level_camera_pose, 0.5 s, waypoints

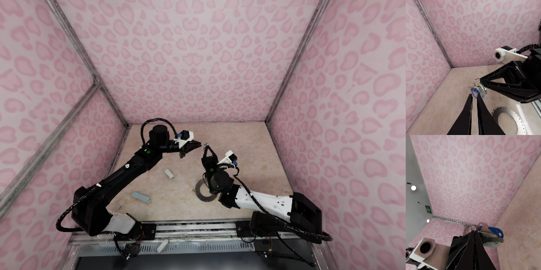R 16 568 385, -16 -13 98, 16 98 15, 1. L -29 565 405, 96 19 19, 16 19 -97, 9. Camera 888, -1 77 63, 100 1 0
R504642346484487598516598515001 L493641351596519519516519403009

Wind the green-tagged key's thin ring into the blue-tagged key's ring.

R504642346484487598516598515000 L494641352597519517514514402009
